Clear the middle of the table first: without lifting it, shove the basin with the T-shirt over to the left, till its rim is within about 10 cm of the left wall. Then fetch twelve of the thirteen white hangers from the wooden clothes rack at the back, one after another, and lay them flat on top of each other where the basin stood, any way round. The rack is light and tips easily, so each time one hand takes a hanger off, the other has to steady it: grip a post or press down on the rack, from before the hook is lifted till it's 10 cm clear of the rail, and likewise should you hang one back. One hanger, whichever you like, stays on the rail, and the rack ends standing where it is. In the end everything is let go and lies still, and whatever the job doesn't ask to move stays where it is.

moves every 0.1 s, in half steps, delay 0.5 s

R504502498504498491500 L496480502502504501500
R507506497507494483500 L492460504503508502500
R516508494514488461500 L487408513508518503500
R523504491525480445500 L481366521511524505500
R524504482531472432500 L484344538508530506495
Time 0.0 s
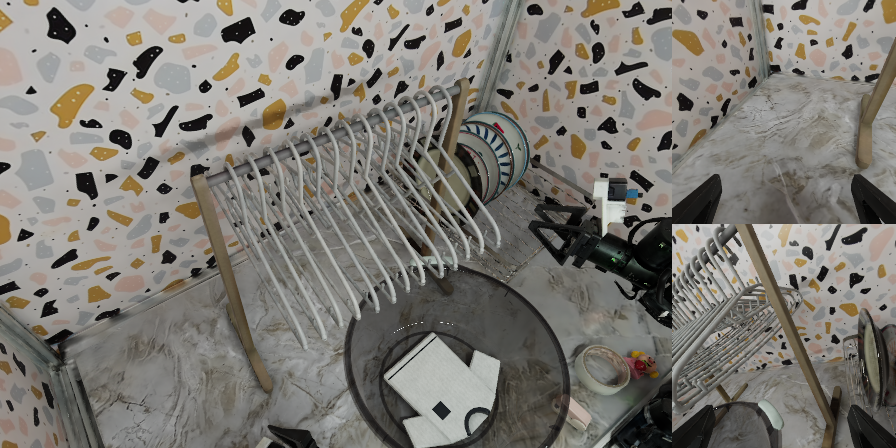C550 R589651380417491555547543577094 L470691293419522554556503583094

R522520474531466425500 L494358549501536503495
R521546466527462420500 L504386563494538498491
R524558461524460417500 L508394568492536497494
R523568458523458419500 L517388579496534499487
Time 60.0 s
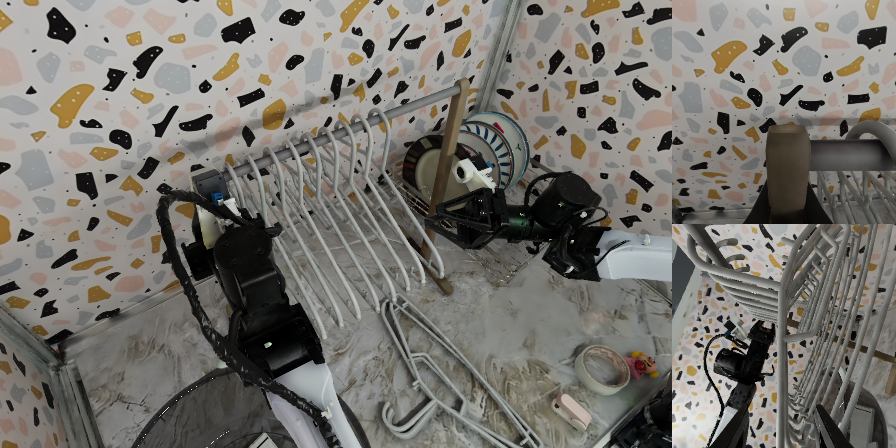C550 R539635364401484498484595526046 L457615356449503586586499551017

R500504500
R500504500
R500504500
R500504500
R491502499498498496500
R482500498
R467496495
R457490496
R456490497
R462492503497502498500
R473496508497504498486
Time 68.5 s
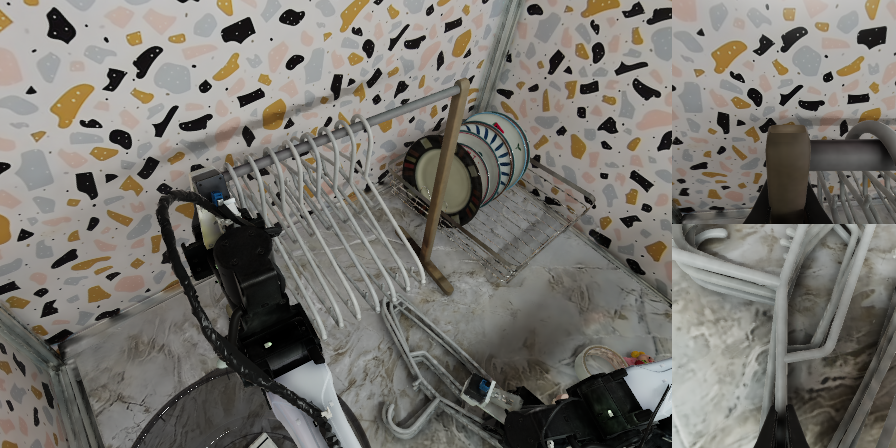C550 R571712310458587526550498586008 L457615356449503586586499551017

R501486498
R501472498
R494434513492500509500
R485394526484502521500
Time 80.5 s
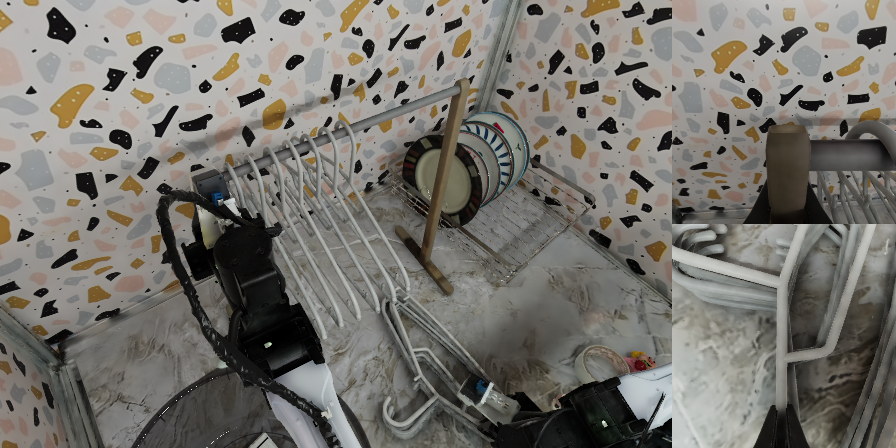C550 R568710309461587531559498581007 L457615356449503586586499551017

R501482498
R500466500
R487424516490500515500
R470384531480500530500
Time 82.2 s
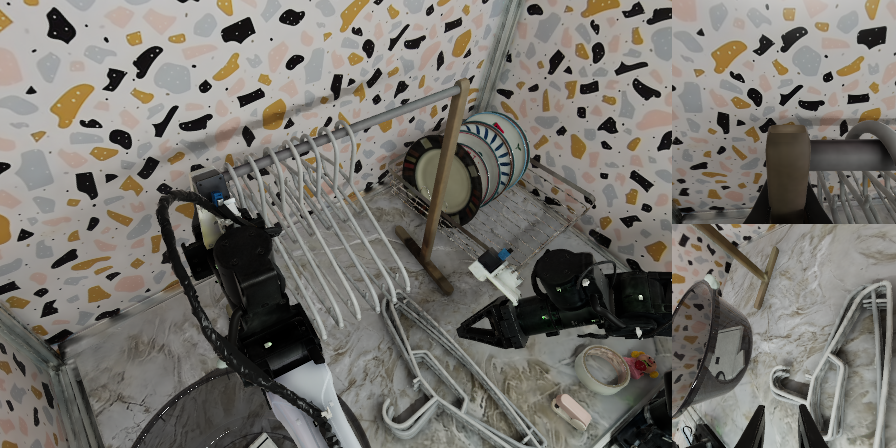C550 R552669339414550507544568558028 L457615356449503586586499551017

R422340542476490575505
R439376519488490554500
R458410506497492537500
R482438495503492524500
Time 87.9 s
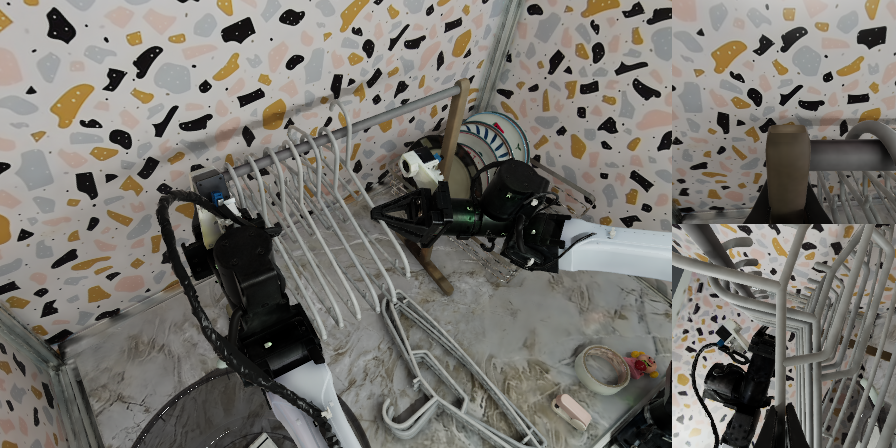C550 R515625356401488496487596525006 L457615356449503586586499551017

R569490433
R577486424503500507494
R592496412512500493494
R601508406522502481494
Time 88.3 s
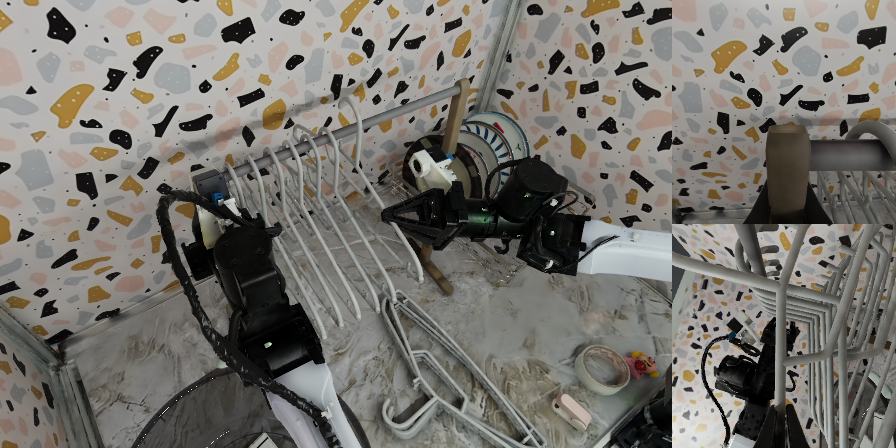C550 R520621351401487495486596525006 L457615356449503586586499551017

R604524408533502464494
R601546413540502450494
R589576427542504437494
R582600439544506426494
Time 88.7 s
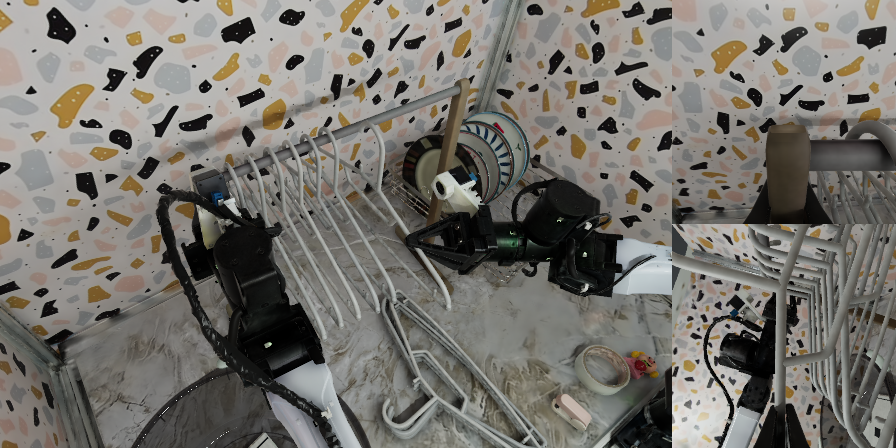C550 R529624339401490494489596525006 L457615356449503586586499551017

R579608449545506425494
R581610458547506426494
R582624471549506427494
R580636481550506428494
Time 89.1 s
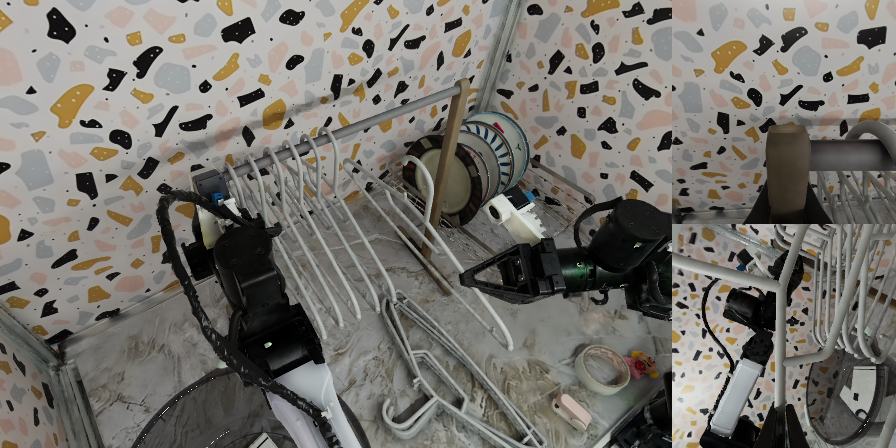C550 R544624323401507492503591541006 L457615356449503586586499551017

R574650494549506430494
R567660501551508431494
R558676507550504432494
R554688509550502432494
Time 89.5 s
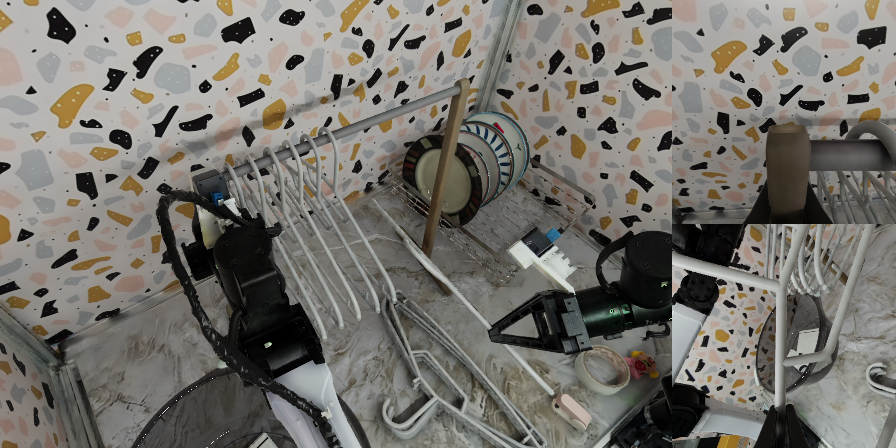C550 R554639312410543496532574559006 L457615356449503586586499551017

R544684517548494438494
R533672519545488446494
R524654521537486459494
R515636517530486469494
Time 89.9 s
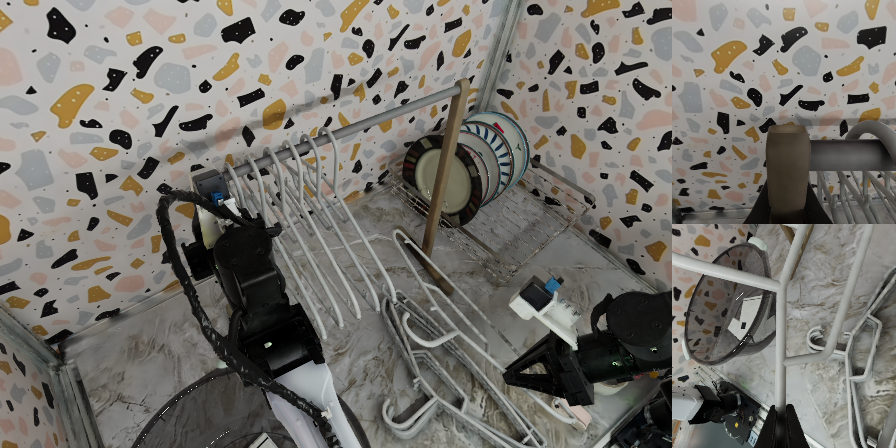C550 R563661307429570508551544574006 L457615356449503586586499551017

R507602512519490486494
R499578509512494496494
R497554508508498503494
R496540507506500506494
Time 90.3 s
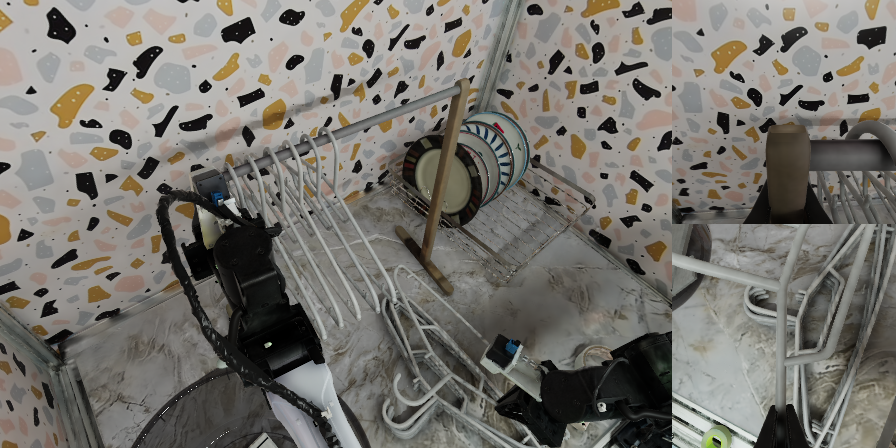C550 R569690309455586521555508583006 L457615356449503586586499551017

R498530506504500505494
R503524507
R506516506
R509512508
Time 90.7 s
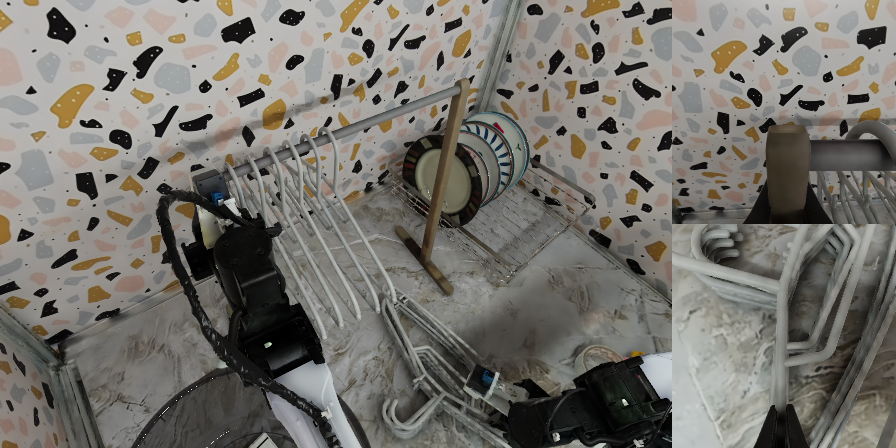C550 R570705310461588525551498586006 L457615356449503586586499551017

R512512508
R513512509
R515512510505502496494
R515512510505502496494
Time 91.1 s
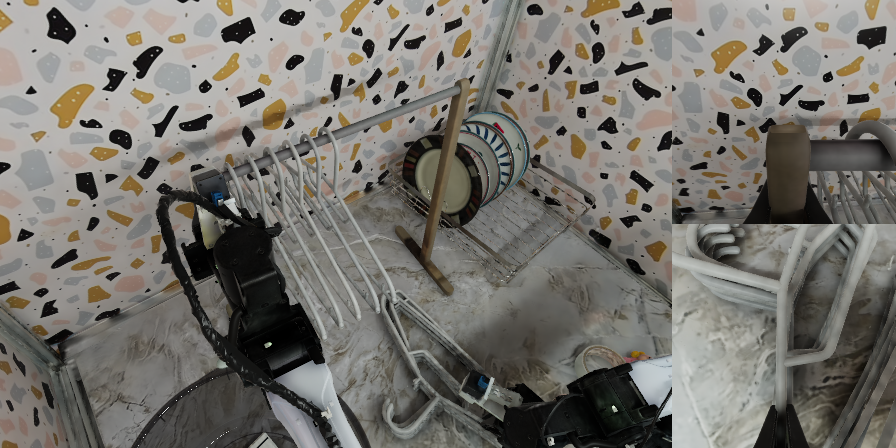C550 R568707309458587525550499586006 L457615356449503586586499551017

R513510509
R508506506
R503502502
hold
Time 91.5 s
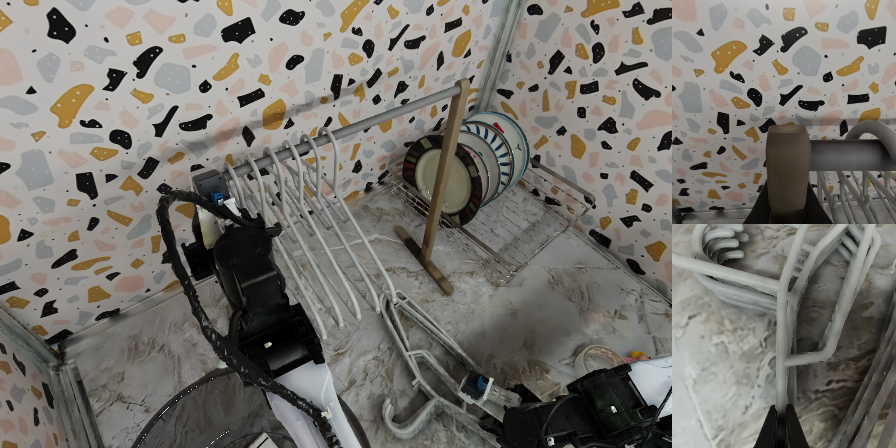C550 R568707309457587525550500586006 L457615356449503586586499551017

hold
hold
R501498498500502500515
R501498498500502500515
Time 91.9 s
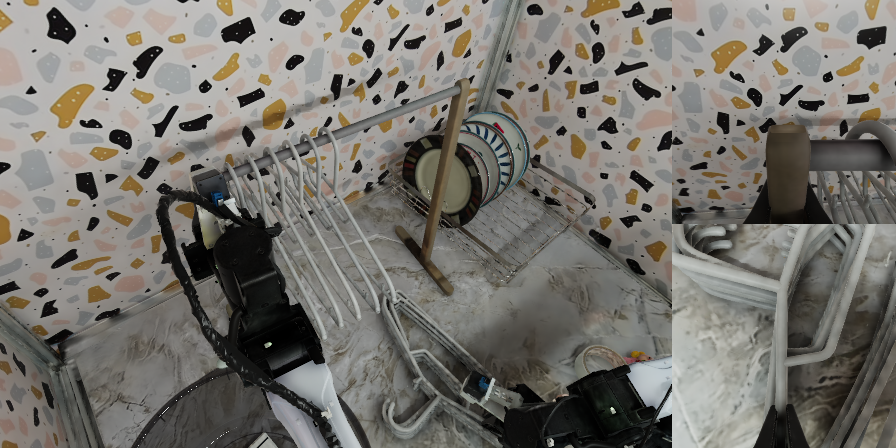C550 R570709310459587527551497586006 L457615356449503586586499551017

R500498500500500500512
hold
hold
hold
R500484500
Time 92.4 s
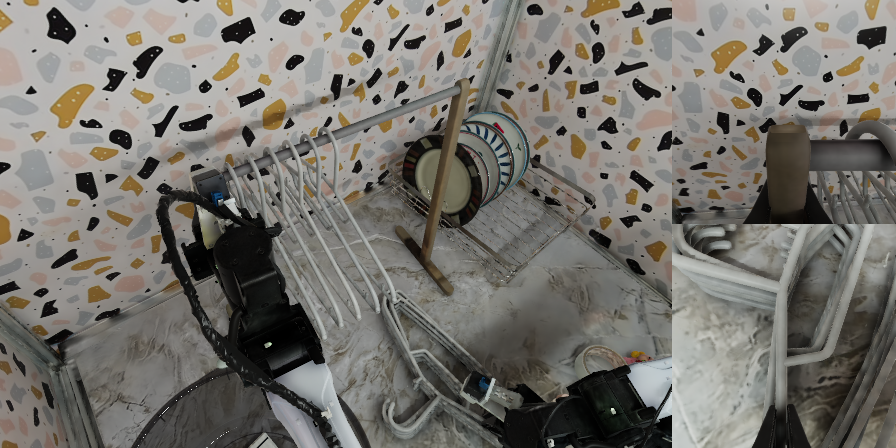C550 R570709310459587528551497586019 L457615356449503586586499551017

R500470500
R486432510491502511500
R472396520483504522500
R451376534471504541500
R438378546461502551500
R430390547456498555500
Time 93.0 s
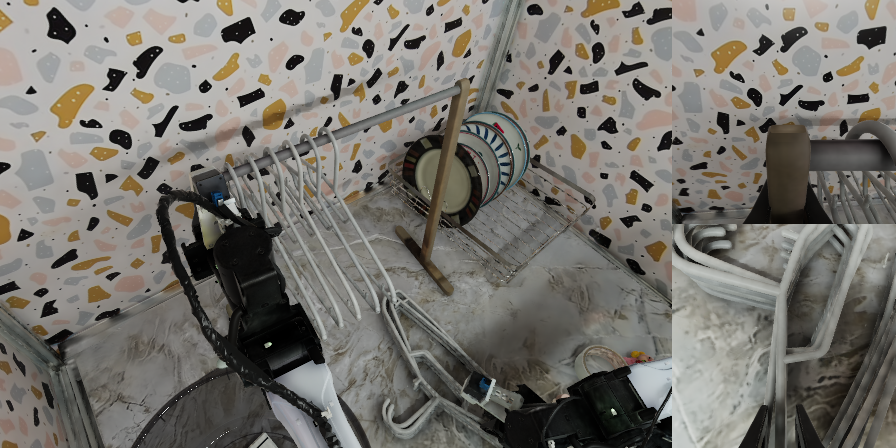C550 R570709310460587528550496586019 L457615356449503586586499551017

R420390541455494561500
R415384534453490567500
R410370534453490574500
R408358537453490577506
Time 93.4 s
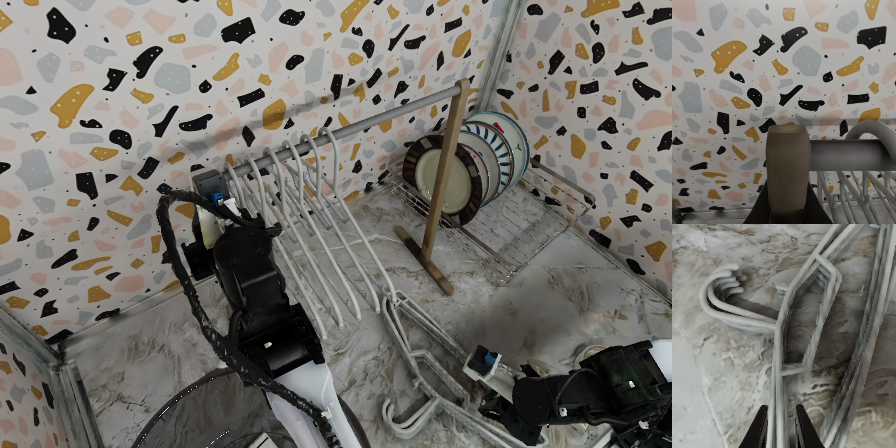C550 R565693317448582522555513582019 L457615356449503586586499551017

R410350538454492580506
R412344542455492583509
R413350548455492583506
R421352553454492580509
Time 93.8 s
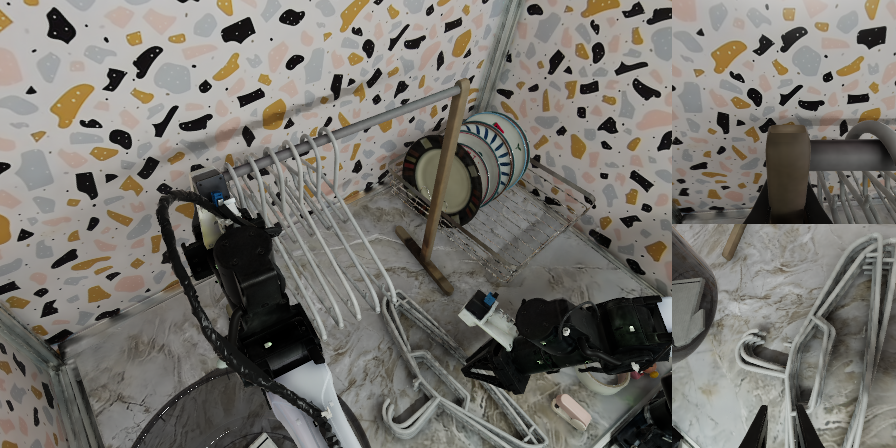C550 R556683327429570510553543573019 L457615356449503586586499551017

R426346557456492581507
R430338559457494582511
R436332560461494584507
R433348547468494573506
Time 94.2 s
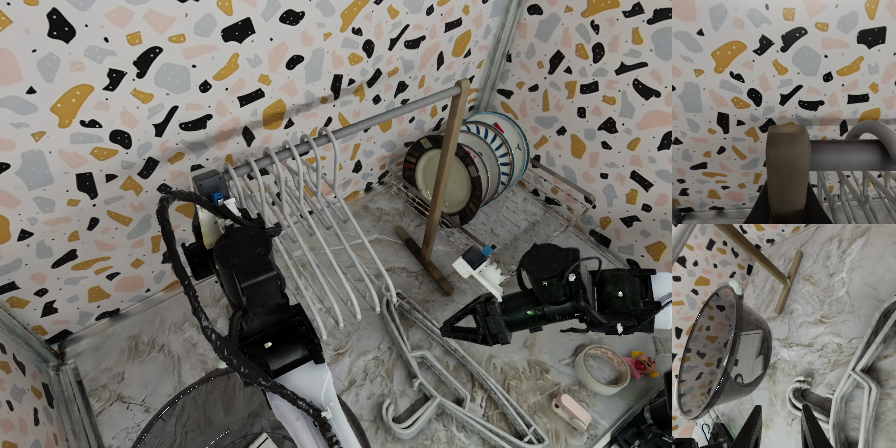C550 R544667337410544501536573558030 L457615356449503586586499551017

R430366533476494561500
R445394511487492544500
R461422501496494531500
R484448492501494520500
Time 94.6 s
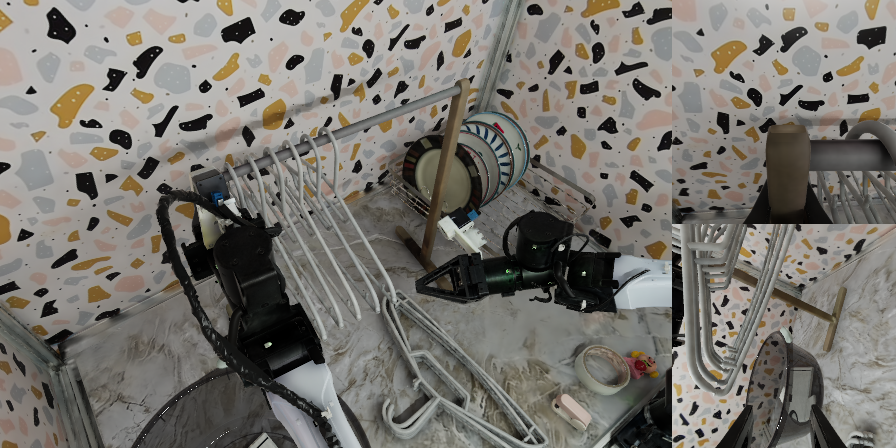C550 R531653348401513498511592536043 L457615356449503586586499551017

R492464490503494514500
R496472492502496511500
R496476495503496509500
R496476495505496511500
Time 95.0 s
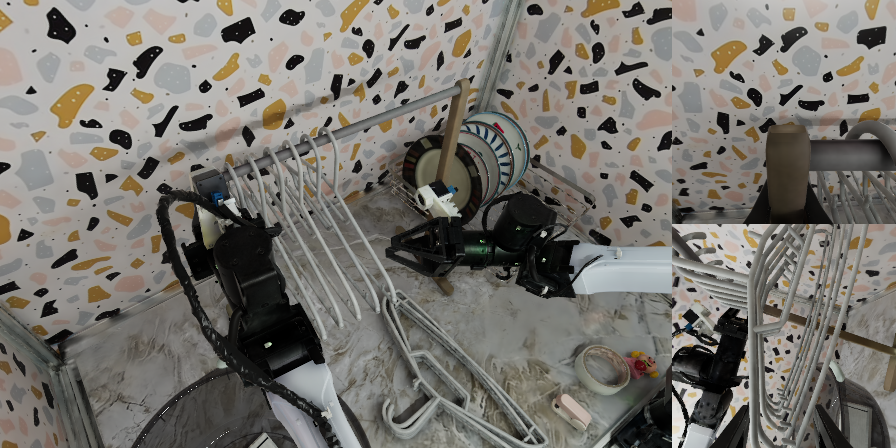C550 R521640354400492498492596526045 L457615356449503586586499551017

R496476495506496509500
R497480493504496508500
R498486492504496505500
R499494494
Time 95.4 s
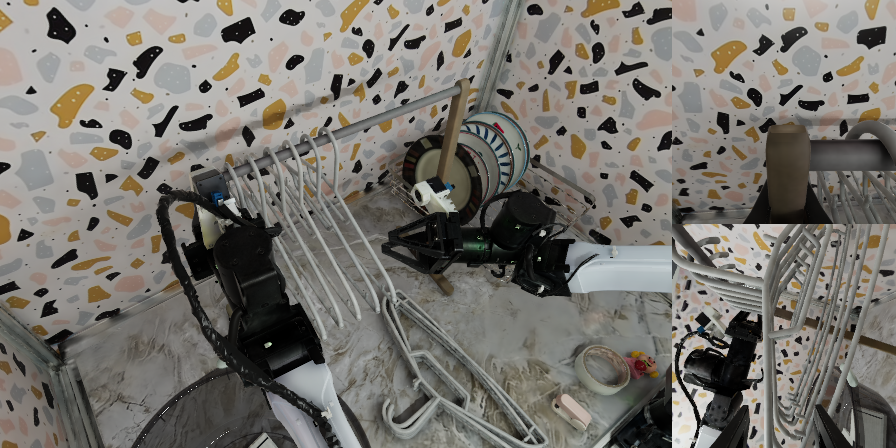C550 R521638354401490498489596524045 L457615356449503586586499551017

R499500494
R499502497
R499502497
hold
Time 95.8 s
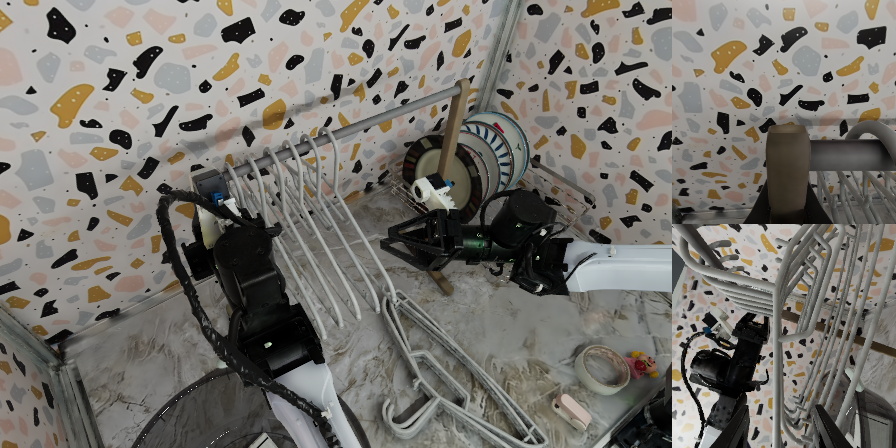C550 R520636354401486498486596526045 L457615356449503586586499551017

hold
hold
R489500498
R481498497
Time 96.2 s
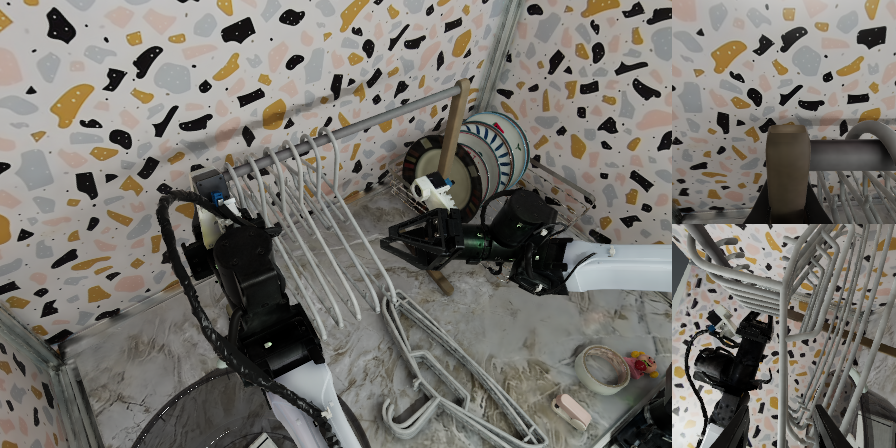C550 R520635353401485496485595526045 L457615356449503586586499551017

R467498495498502499500
R460500495498504496500
R460506499496506495500
R462508506497508493500
R475510512497508493486
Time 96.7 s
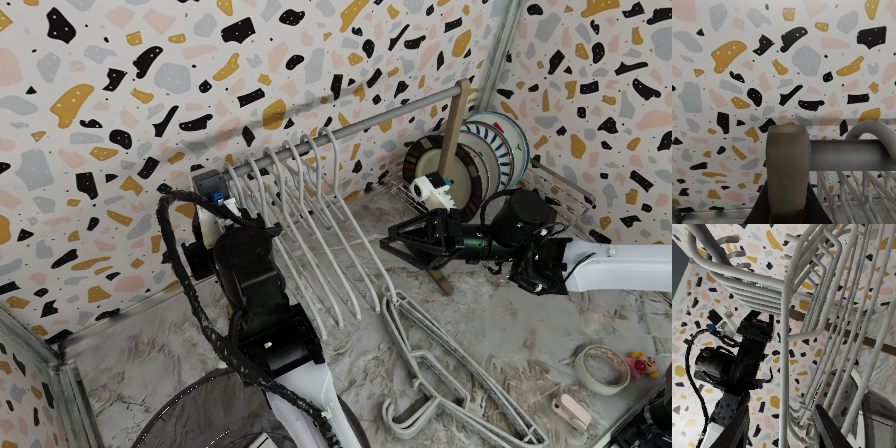C550 R519634353401484495483595527045 L457615356449503586586499551017

R483512515497508493486
R493514514497506493473
R495514511499506494480
R498512511498506496489
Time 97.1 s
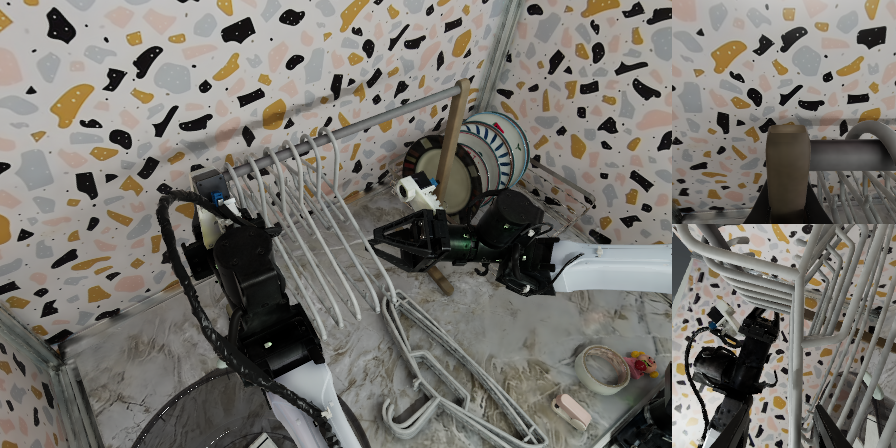C550 R513632350402483493482595526045 L457615356449503586586499551017

R498512511498506496500
R498512511498506496500
R498512511498506496500
R497510508498504496487
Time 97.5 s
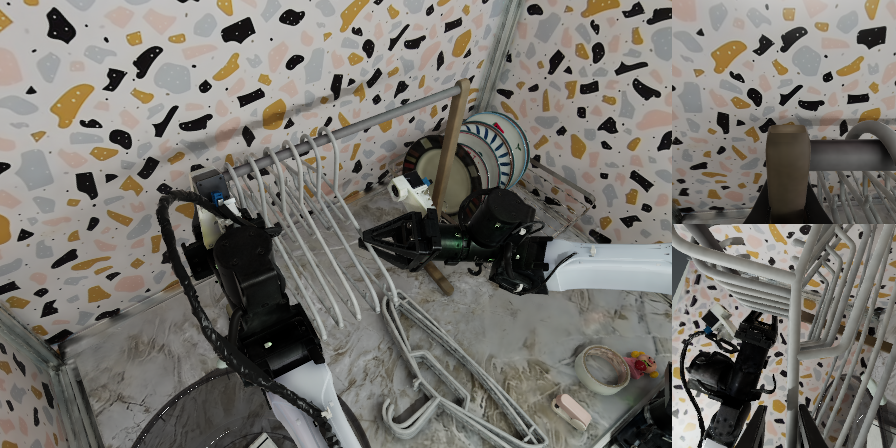C550 R511632350401484494483595526013 L457615356449503586586499551017

R498510506499504497487
R499506504501502498494
R502498501502500501494
R501498498502500501494
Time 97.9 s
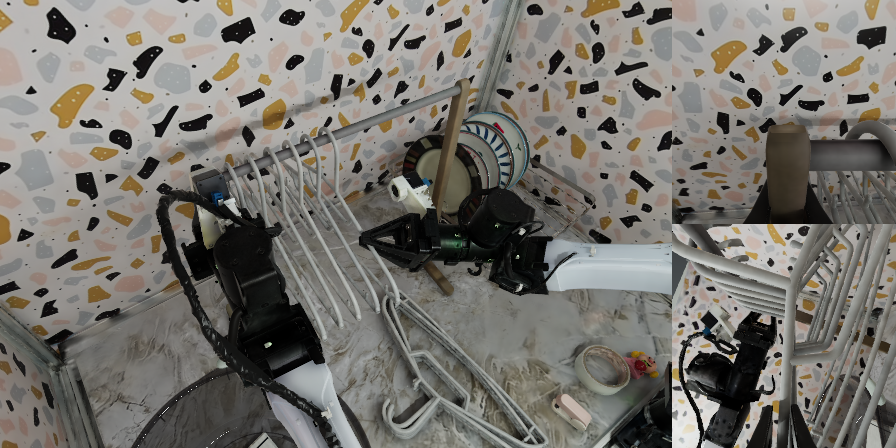C550 R511633351401485496484595525013 L457615356449503586586499551017

hold
hold
hold
hold
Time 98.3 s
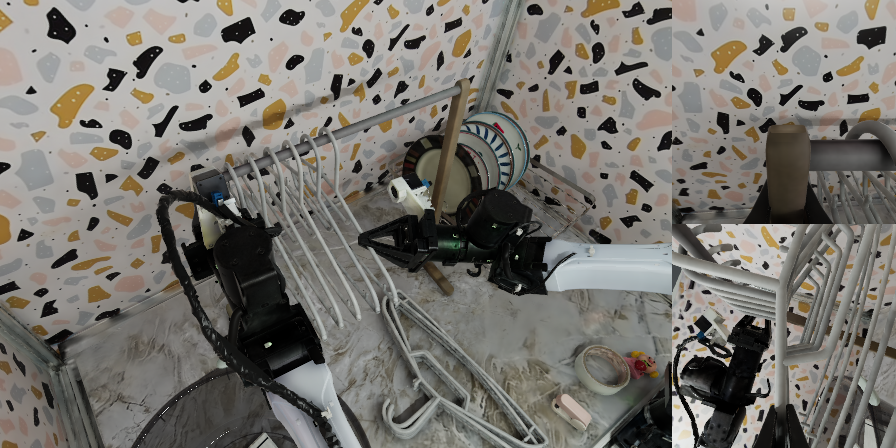C550 R510634352401486497486596525006 L457615356449503586586499551017

R501484498
R501470498
R502442497
R503418495
R511410491
R517416485
R526438476
R532444471
R539450463
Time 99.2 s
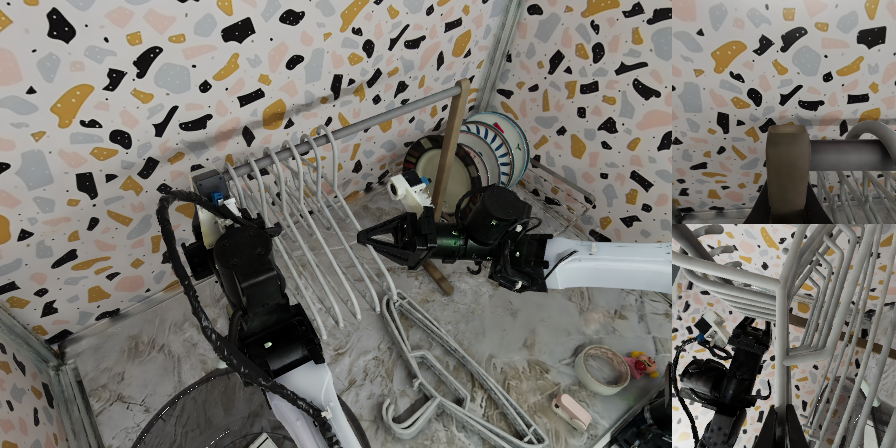C550 R510630352401487497487596525006 L457615356449503586586499551017

R545456461
R554470452
R557476447
R568478435
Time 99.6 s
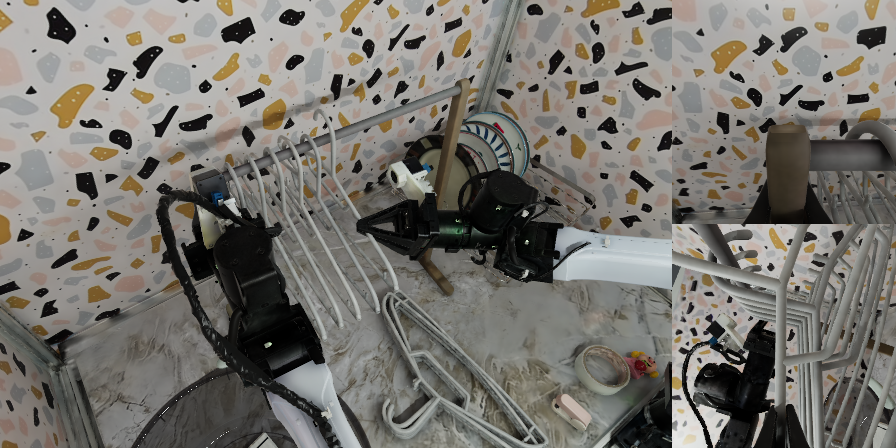C550 R510625350401489497488596525006 L457615356449503586586499551017

R576476426503502507494
R595488415512502493494
R611500408521502480494
R618518413533502462494
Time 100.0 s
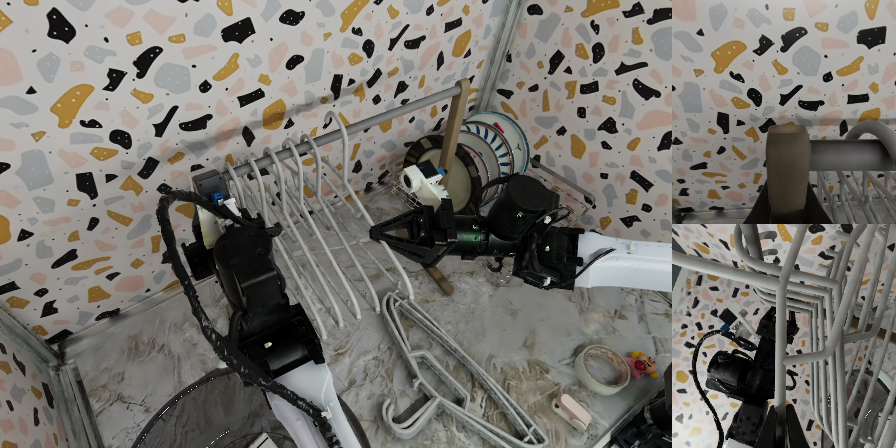C550 R515623343401489496488596525006 L457615356449503586586499551017

R615540421541504446494
R604572434545506432494
R597602444546506420494
R593620458548506417494
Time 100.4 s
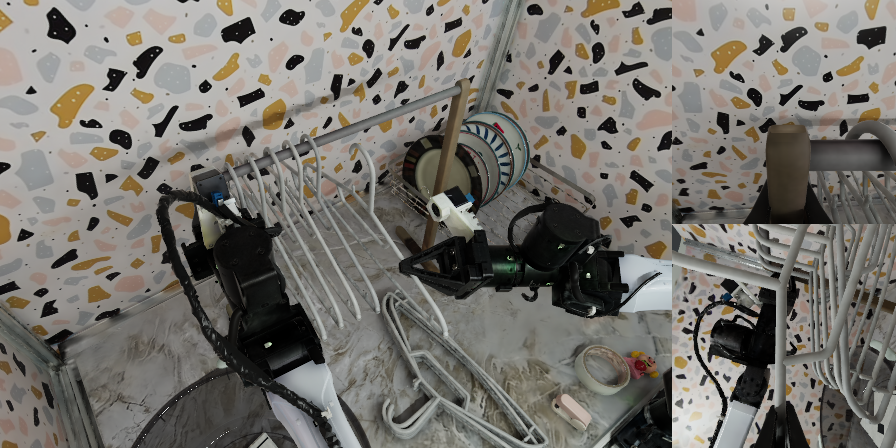C550 R527625329400494495493596527006 L457615356449503586586499551017

R596624468550508418494
R593642483552508419494
R589652497552508422494
R580666510551508423494
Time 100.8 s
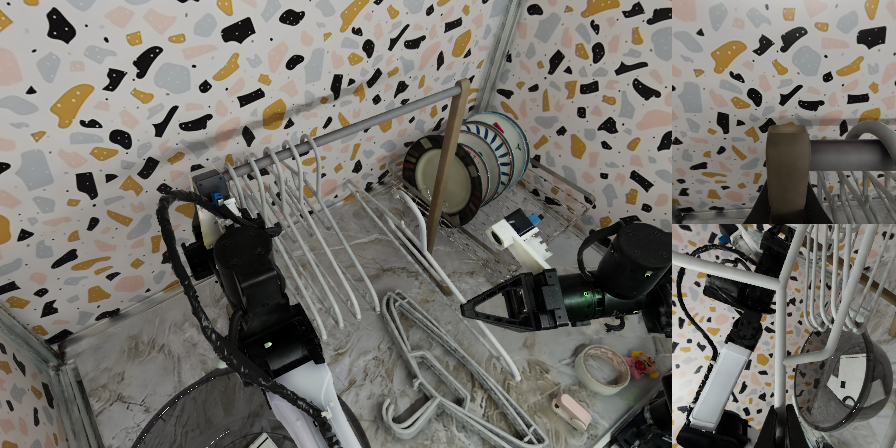C550 R544628314402519494515587546006 L457615356449503586586499551017

R570680513551508423494
R561698517550504425494
R552696520549500430494
R539676524543498442494
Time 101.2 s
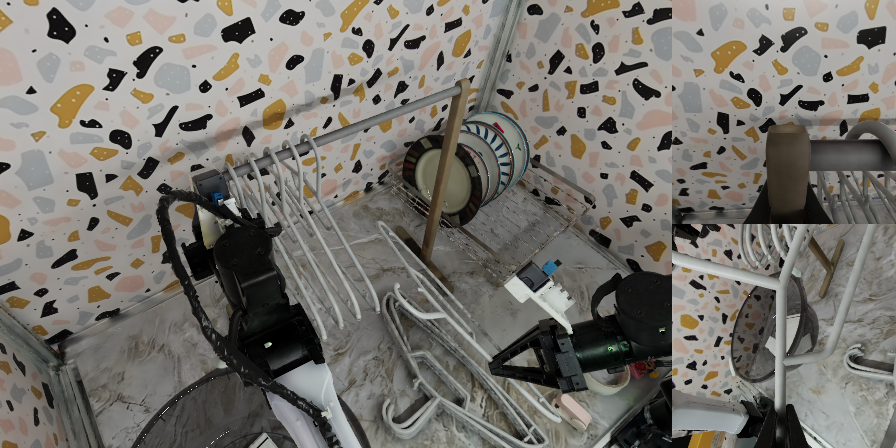C550 R556648306417556502543562565006 L457615356449503586586499551017

R526658522537494455494
R517622518526496472494
R506594516518498488494
R499560512510502499494
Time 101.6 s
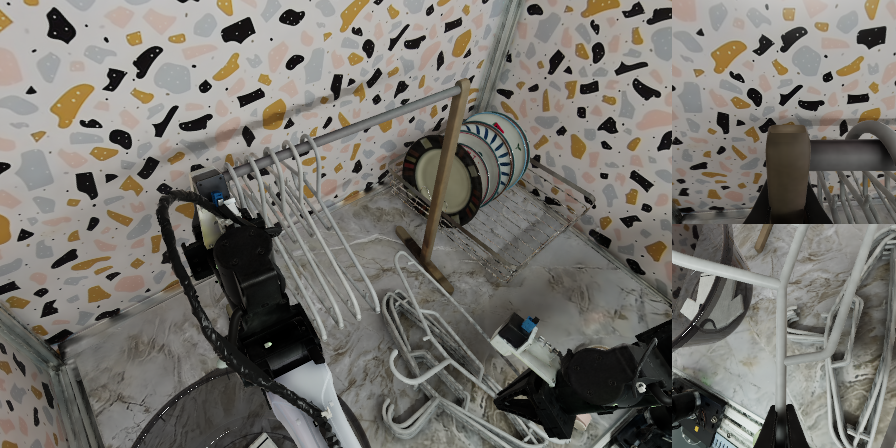C550 R564677306443581517559525577006 L457615356449503586586499551017

R496542509507502504494
R497526508504504505494
R499518509505504503494
R502512508
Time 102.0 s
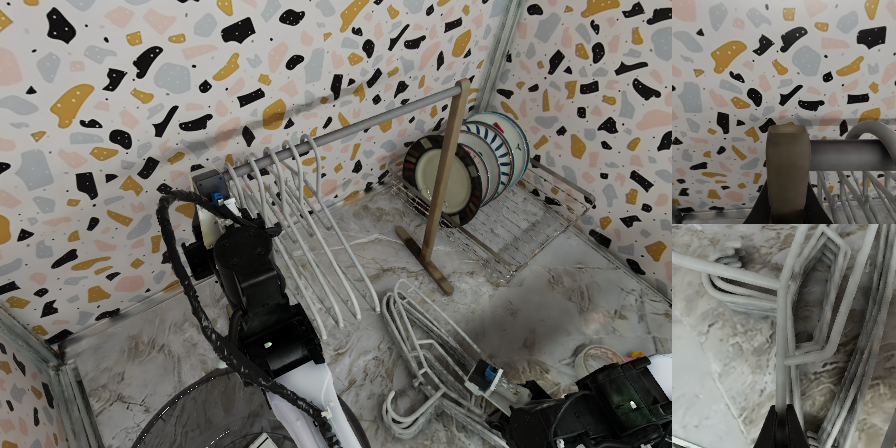C550 R569701308462588527559500581006 L457615356449503586586499551017

R506508509
R511508509
R512508511
R512508511504504498494
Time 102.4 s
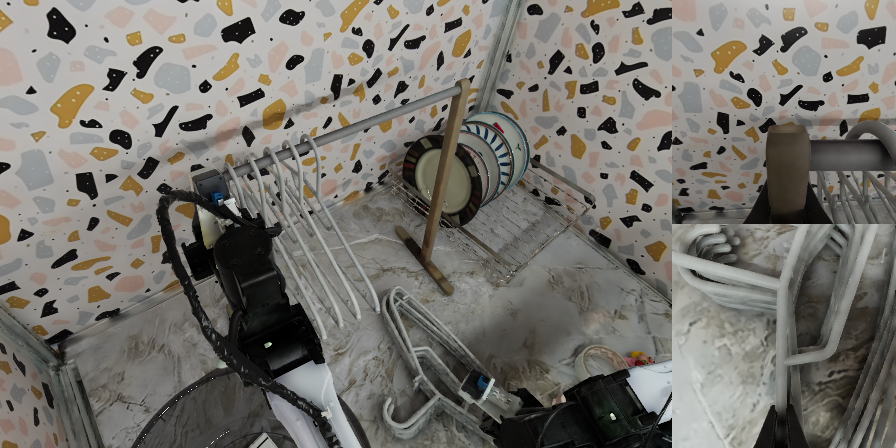C550 R567706308460587528558500581006 L457615356449503586586499551017

R512508511504504498494
R511506509
R507502507
R504498505
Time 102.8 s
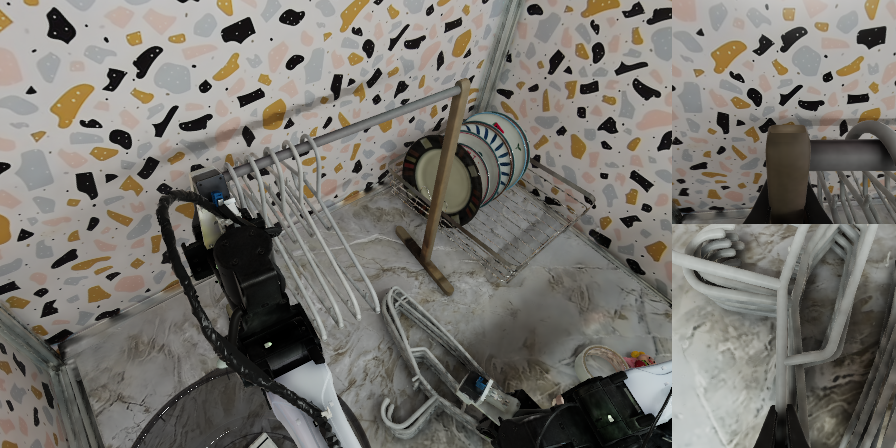C550 R566706307459587528558501581006 L457615356449503586586499551017

R503498502
hold
hold
hold
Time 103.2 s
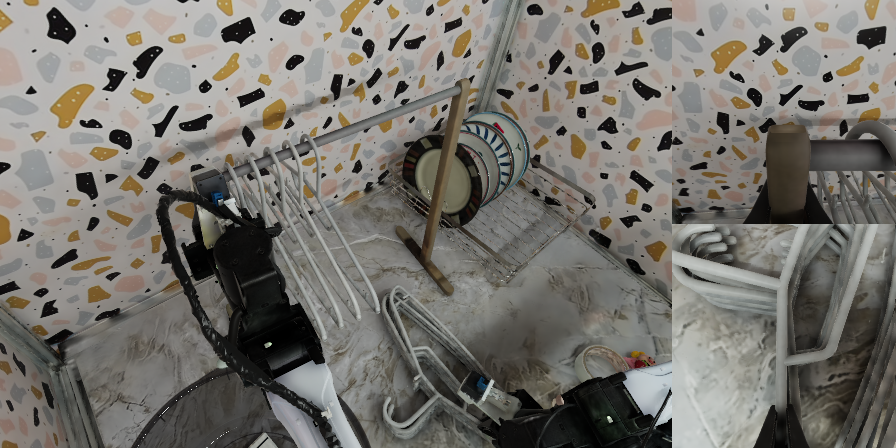C550 R568707308460587530559499581006 L457615356449503586586499551017

hold
R502498501498500499515
R502498501498500499515
R500498500498500499512
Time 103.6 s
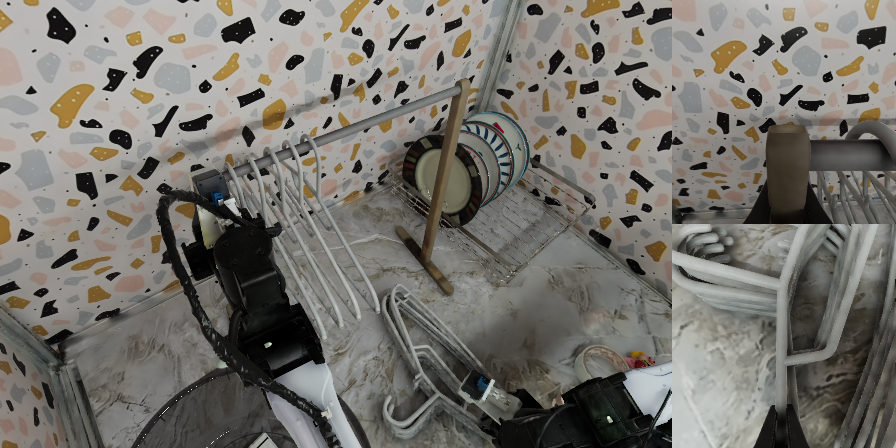C550 R568707309460587530559499581006 L457615356449503586586499551017

hold
hold
hold
R498480496
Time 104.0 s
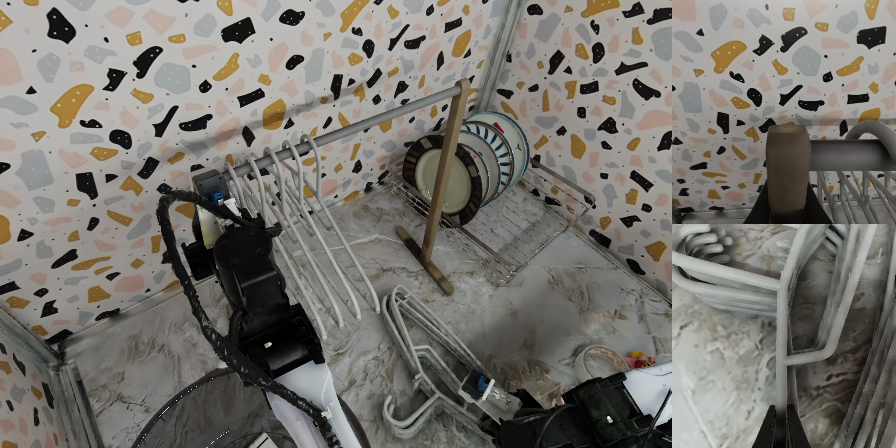C550 R568708309461587531559499580019 L457615356449503586586499551017

R498464496
R477424509490500515500
R457392522480500530500
R435378541469500547500
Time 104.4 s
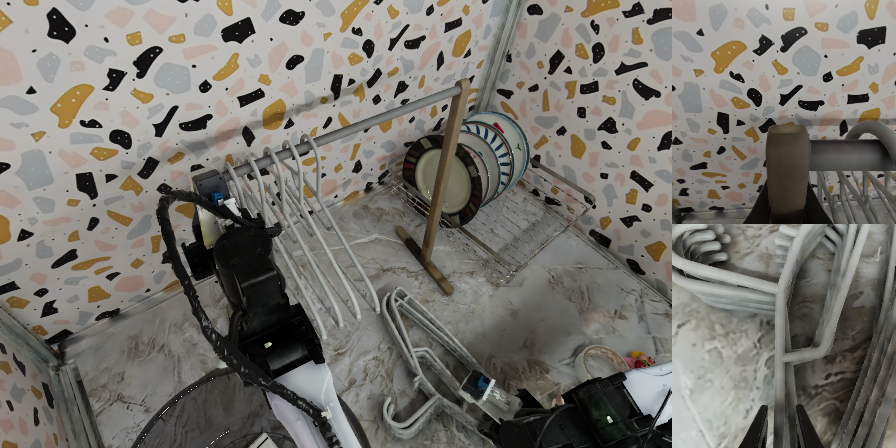C550 R568708309461587531559498580019 L457615356449503586586499551017

R417380548461498558500
R404388547457494565500
R391386541454490573500
R388378538453486577500
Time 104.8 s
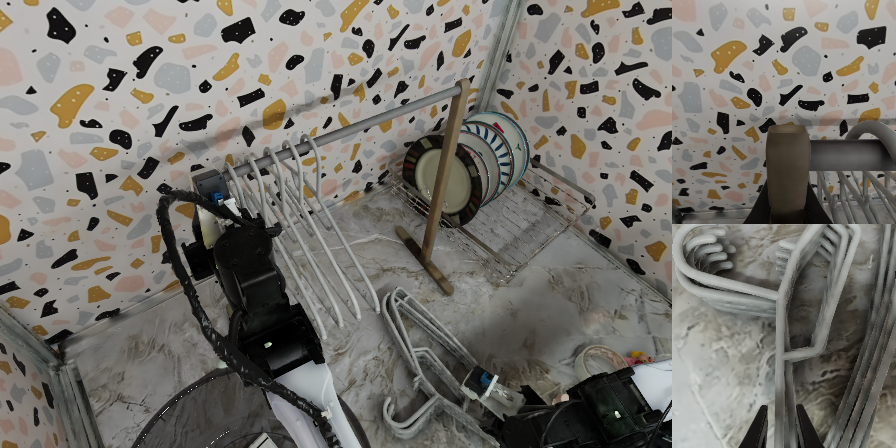C550 R567700310457586529561504580019 L457615356449503586586499551017

R388366538455486583500
R390356542454486587509
R392350546453488589509
R394350552453488589512
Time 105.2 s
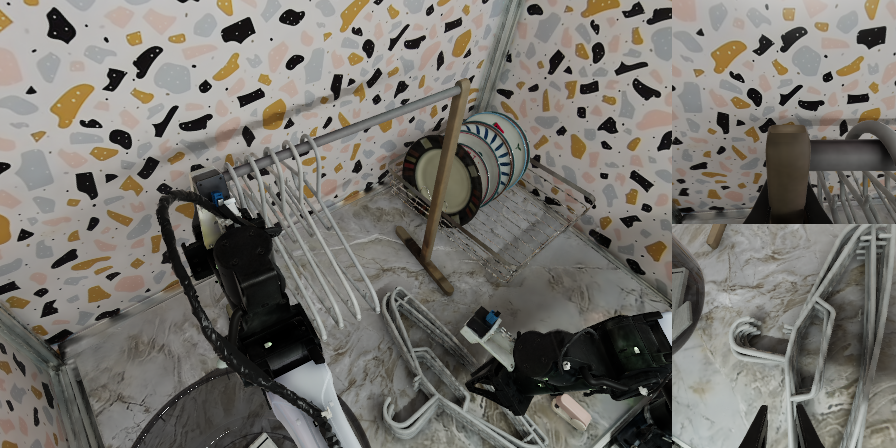C550 R556684322436575517561535571019 L457615356449503586586499551017

R399346555455488590508
R405338559456490591512
R413330562457490594508
R412342549465490582508
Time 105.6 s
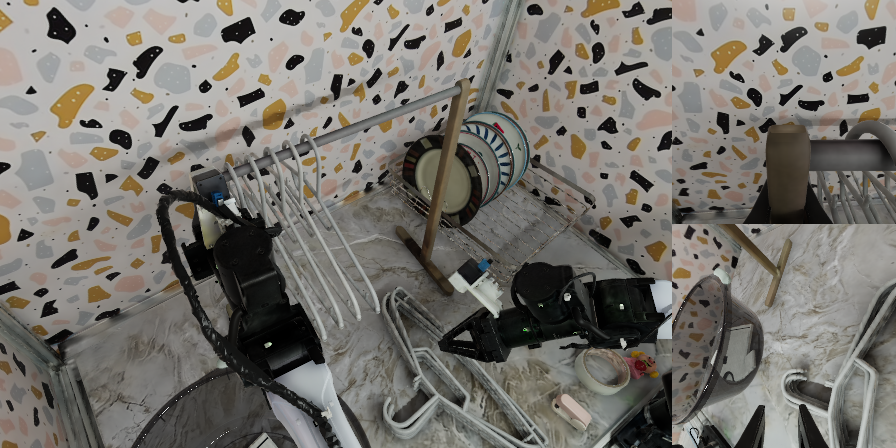C550 R543669332414550505543569558028 L457615356449503586586499551017

R412360538472490570500
R432394515486490550500
R453426502494492534500
R477456492500494522500
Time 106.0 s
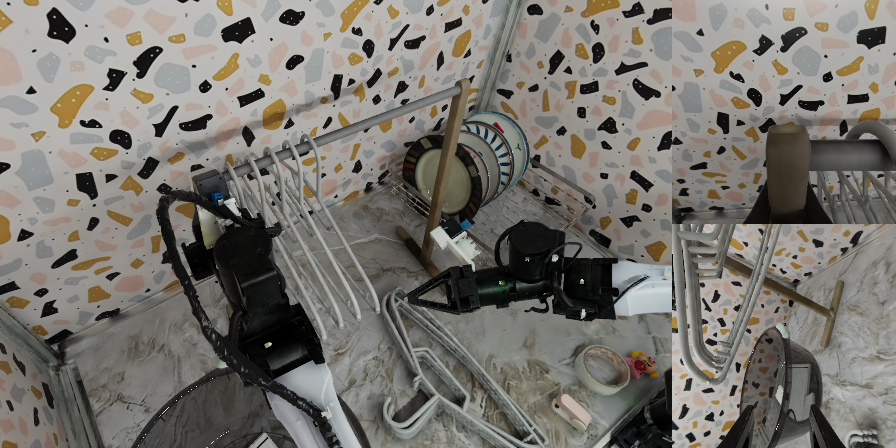C550 R528654344401517499515592537042 L457615356449503586586499551017

R487472494502494516500
R489484491502494511500
R489488491503494509500
R488490492504496508500
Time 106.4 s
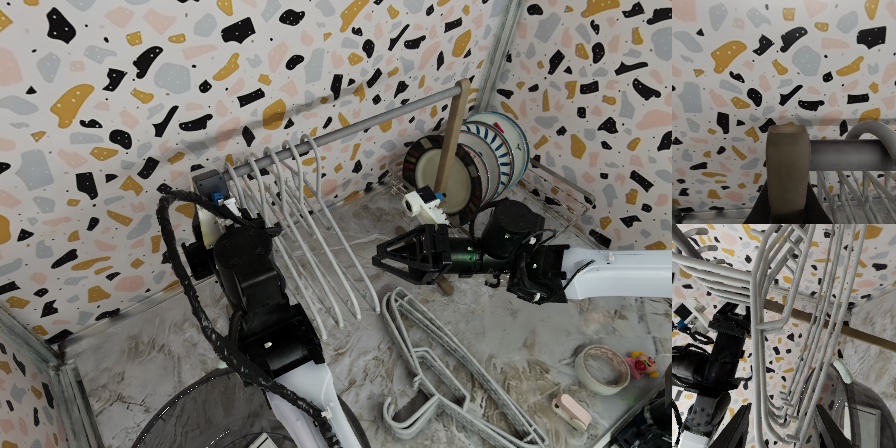C550 R516639350400492498492596525046 L457615356449503586586499551017

R489490491506494509500
R491490492504496508500
R494492494504496505500
R499492494
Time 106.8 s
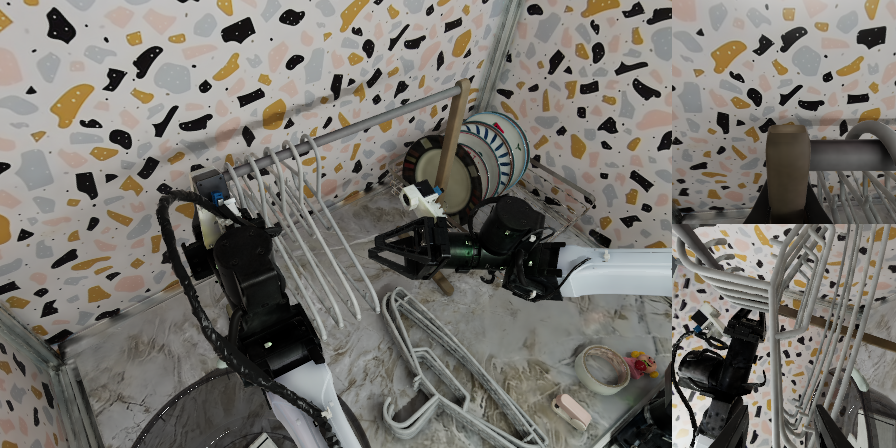C550 R515637350401489498489596524046 L457615356449503586586499551017

R499492497
hold
hold
R500504500
